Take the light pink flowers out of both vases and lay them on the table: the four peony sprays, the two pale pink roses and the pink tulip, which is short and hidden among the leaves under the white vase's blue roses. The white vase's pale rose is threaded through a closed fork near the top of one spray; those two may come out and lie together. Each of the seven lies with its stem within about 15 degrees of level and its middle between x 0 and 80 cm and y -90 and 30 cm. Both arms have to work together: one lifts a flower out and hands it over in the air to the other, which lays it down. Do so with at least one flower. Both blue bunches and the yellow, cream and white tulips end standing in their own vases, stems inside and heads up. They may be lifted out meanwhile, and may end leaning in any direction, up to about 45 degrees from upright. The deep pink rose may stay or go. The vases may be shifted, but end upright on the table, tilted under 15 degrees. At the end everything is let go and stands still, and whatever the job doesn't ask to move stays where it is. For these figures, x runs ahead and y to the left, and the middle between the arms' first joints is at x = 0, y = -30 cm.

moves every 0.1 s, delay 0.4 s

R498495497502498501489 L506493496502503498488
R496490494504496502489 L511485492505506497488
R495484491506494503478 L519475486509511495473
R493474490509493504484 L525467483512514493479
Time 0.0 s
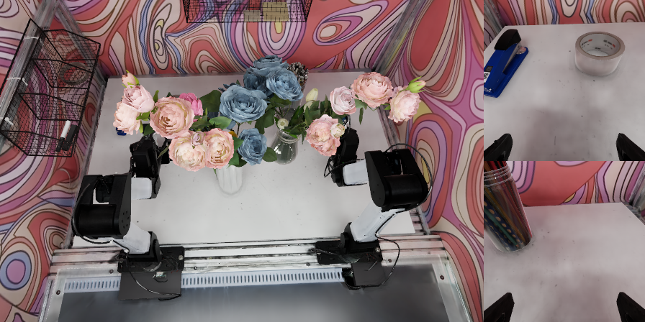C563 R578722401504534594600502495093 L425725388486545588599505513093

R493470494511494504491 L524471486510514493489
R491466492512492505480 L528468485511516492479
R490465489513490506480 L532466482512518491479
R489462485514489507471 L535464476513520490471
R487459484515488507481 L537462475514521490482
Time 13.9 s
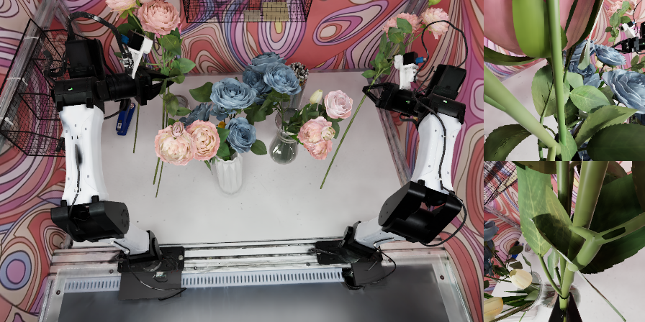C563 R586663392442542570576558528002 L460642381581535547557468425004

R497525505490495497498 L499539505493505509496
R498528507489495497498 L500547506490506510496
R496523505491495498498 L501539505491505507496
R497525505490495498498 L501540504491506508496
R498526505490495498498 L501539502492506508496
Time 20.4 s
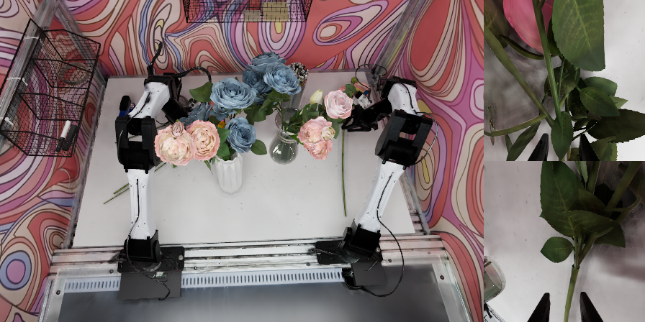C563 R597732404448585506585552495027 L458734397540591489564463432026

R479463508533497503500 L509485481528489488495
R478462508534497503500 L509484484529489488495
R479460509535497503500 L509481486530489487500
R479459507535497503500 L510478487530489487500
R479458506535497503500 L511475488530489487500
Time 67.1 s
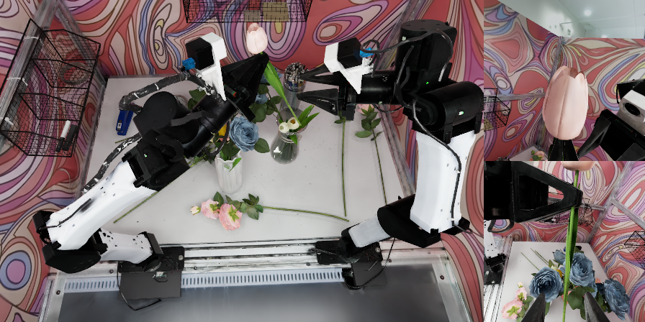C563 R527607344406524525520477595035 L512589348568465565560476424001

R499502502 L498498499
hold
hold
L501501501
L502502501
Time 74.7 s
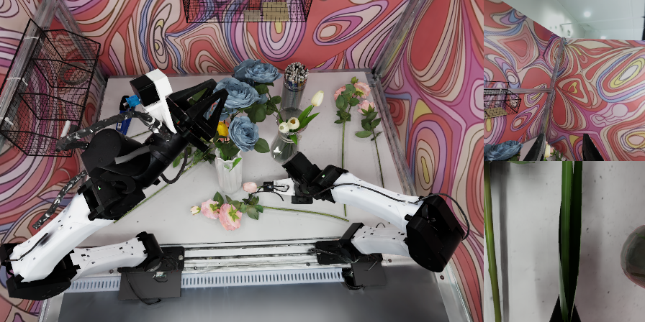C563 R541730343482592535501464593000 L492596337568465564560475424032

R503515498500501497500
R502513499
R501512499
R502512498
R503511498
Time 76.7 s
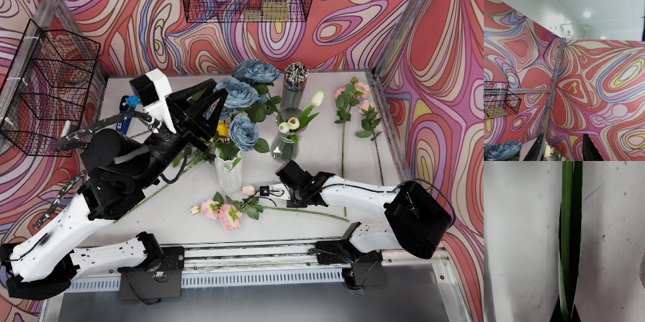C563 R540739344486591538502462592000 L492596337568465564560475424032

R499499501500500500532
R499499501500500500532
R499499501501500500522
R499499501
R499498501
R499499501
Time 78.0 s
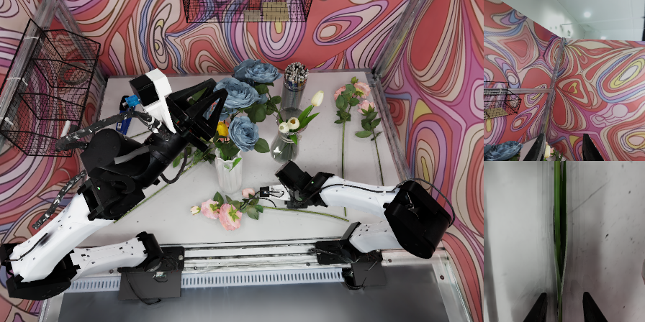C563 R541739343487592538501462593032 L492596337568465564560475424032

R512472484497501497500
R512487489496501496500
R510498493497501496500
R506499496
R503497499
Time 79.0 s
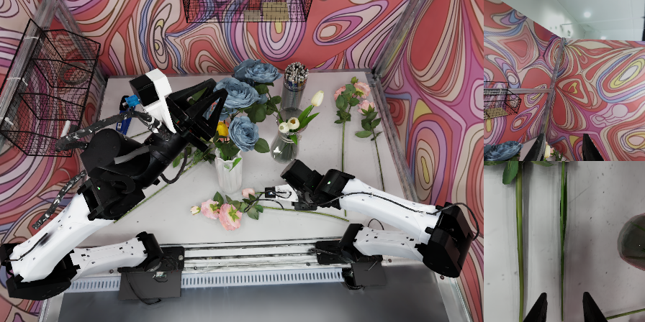C563 R543722336487592537500462593032 L492596337568465564560475424032

hold
hold
hold
hold
hold
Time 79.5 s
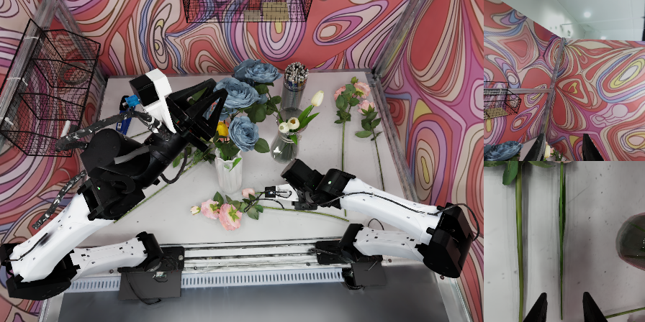C563 R543721336487592538501462592032 L492596337568465564560475424032

hold
hold
hold
hold
hold
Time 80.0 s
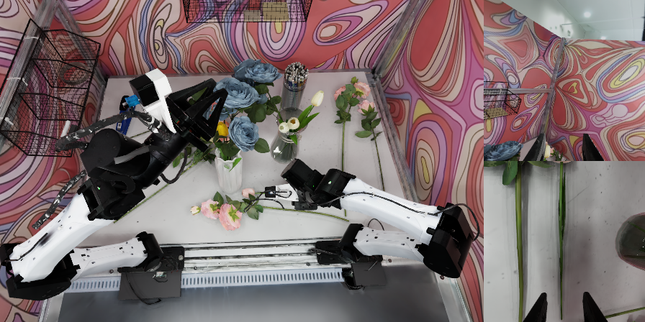C563 R543721336487592538501462592032 L492596337568465564560475424032

hold
hold
hold
hold
hold
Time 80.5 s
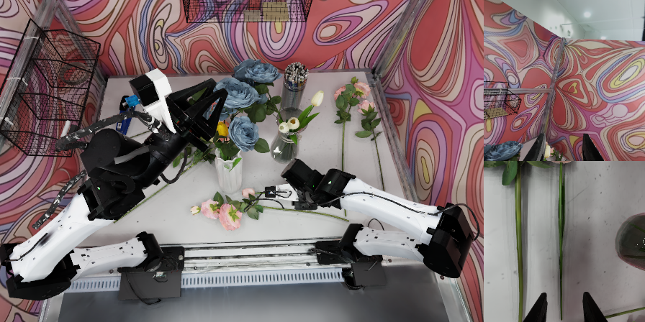C563 R543721336486591538501462592032 L492596337568465564560475424032

done
